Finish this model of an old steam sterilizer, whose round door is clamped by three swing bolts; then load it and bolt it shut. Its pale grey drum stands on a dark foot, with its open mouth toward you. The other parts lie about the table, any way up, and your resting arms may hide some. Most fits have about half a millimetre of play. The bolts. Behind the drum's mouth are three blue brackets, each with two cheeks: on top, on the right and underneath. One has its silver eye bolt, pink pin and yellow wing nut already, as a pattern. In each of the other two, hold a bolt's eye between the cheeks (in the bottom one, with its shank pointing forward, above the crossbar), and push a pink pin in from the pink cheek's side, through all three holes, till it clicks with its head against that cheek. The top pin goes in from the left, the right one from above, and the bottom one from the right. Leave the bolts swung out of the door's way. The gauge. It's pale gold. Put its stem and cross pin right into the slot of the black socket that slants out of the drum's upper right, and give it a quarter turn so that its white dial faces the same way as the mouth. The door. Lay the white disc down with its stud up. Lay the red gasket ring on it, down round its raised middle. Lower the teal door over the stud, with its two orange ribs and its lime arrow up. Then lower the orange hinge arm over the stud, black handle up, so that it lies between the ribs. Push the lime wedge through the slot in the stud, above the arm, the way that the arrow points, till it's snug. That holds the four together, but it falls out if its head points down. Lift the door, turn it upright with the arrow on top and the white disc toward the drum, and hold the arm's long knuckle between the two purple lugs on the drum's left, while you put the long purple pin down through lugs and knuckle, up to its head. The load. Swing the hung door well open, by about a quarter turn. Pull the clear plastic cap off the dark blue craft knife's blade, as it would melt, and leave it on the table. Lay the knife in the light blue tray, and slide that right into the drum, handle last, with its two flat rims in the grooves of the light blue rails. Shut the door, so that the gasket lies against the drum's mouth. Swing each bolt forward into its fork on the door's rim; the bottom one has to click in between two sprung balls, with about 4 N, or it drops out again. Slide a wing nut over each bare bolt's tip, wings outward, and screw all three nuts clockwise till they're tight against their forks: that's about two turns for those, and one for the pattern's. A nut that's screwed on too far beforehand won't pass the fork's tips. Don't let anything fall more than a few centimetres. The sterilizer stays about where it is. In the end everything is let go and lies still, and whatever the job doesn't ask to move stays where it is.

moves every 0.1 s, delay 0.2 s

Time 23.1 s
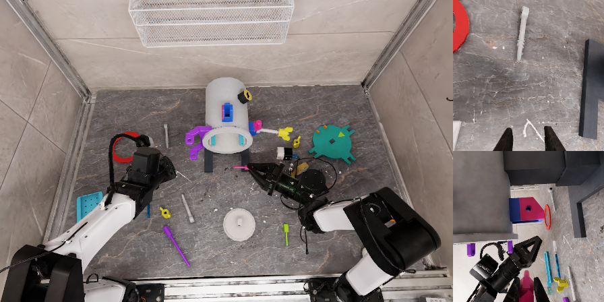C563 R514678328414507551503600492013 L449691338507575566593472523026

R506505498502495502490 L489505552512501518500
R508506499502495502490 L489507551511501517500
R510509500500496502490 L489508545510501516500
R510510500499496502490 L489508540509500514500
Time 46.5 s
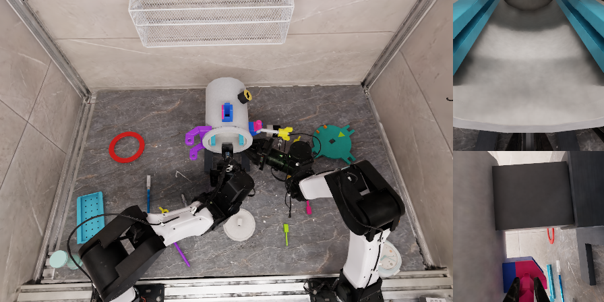C563 R507681349412505547501600491013 L499684340499538592600499502011

R496501501
R496500501
R496500501
R496500501
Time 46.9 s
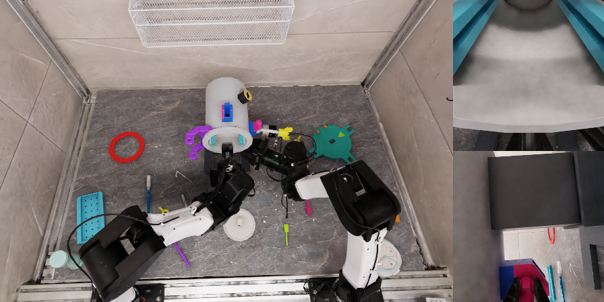C563 R504681349412505547501600492013 L499684340499538592600499502011

R497500500
R496500500
R496500500
R496500500
R496500500
R496500500
R496500500
R496500500
R496500500
R496500500
R496500500
R496500500
R496500500
R496500500
R496500500
R496500500
R496500500
R496500500499500501514
R496500500499500501510
R496500500499500501507
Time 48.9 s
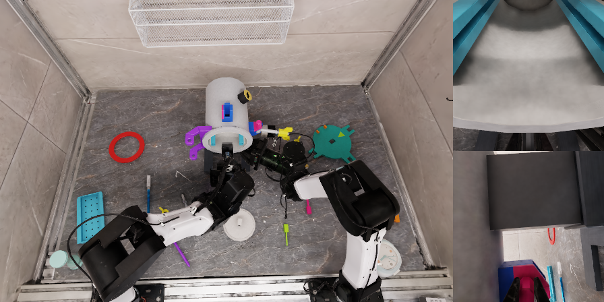C563 R504681349412505547501600492014 L499684340499538592600499502011

hold
R501499498
R501499498
R500499498
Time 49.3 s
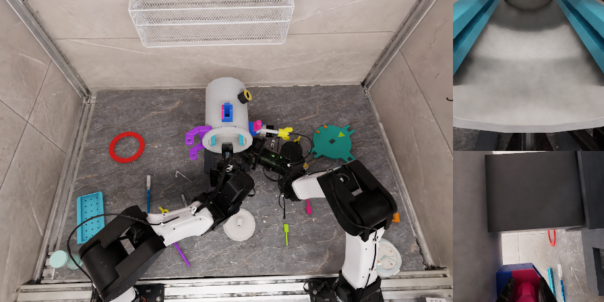C563 R502681350413505548501600492022 L499684340499538592600499502011

R505498494501498500500 L502493502503499498490
R509496490502499500500 L503487505506499495490
R514497482 L505486504509499495490
R517497474501499499500 L506485504513500494490
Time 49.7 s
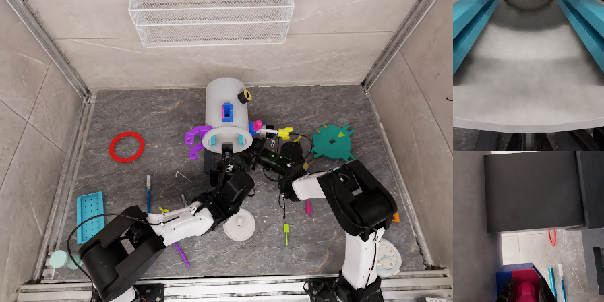C563 R502681350413505548501600491022 L499684340499538592600499502011

R516496476 L505488504516500494490
R514497481500500498500 L504491503517500495490
R509495489 L502497502514500497490
R507490493504501498500 L501503501510500499490
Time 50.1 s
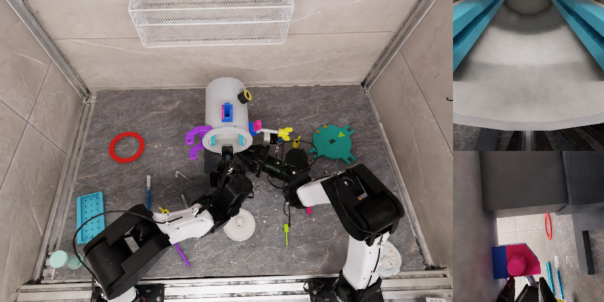C563 R506683344412507548502599488022 L498684340498532595600499502011

R506489496504501498500 L501502500507501500490
R506490496504501498500 L501501500505501500490
R506493496503502497500 L501501499503501499490
R506495495503502497500
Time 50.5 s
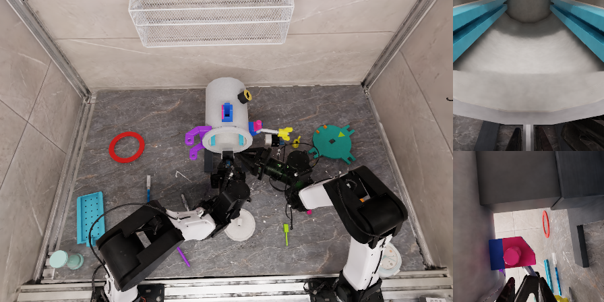C563 R507683342412508548503599488022 L499685340498523597600499502011

R505495496503502497500
R505496499503502497500
R506497499502503497500
R506497499502503497500
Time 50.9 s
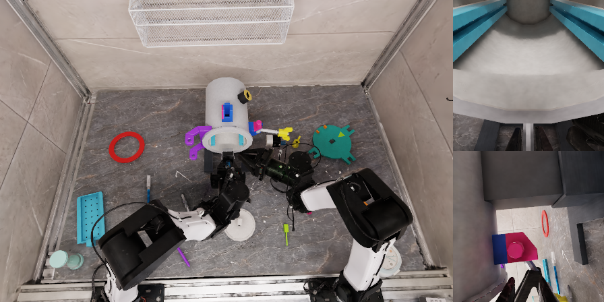C563 R507682341413509548504599489022 L499685340498522598600499502011

R506497499502503497500
R506496500502503498500
R506497499502503498500
R506497499502503497500
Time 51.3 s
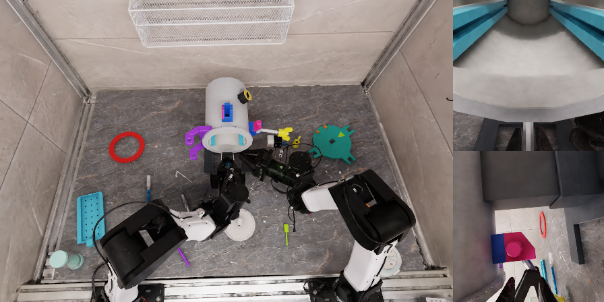C563 R508683341413511549506599489022 L499685340498521598600499502011

R506497498502503497500
R506496499502503497500
R505497498502503497500
R505498498502502497500
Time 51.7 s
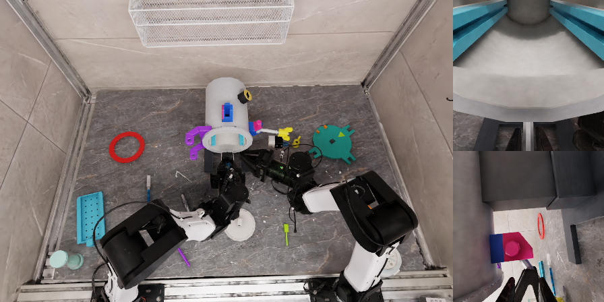C563 R509683341414513550508599489022 L499685340498521598600498502011

R505499498501502497500
R505499498501502497500
R506499497501503496500
R507500497501503495500
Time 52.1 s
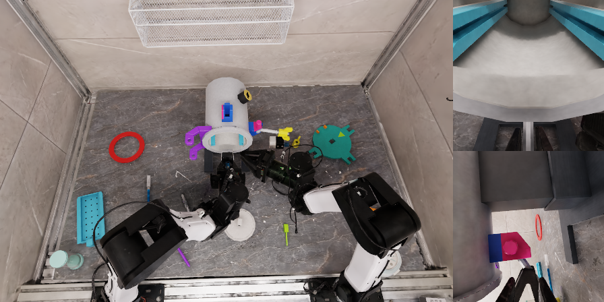C563 R509684340415515551510599488022 L499685340498521598600498502011

R507501496501504494500
R507502496501504494500
R508504495501504493500
R508505494501504492500
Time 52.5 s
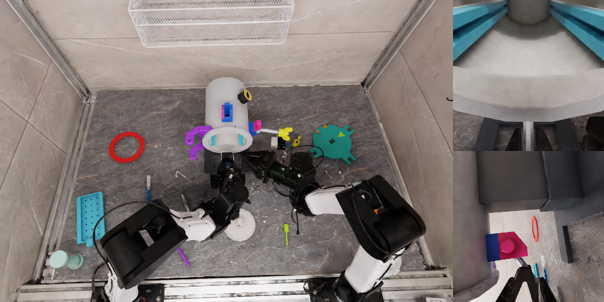C563 R511684340417518553513598488022 L499685340498521598600498502011

R509505493501504492500
R510505492501504491500
R511506491501504490500
R511507490501504489500
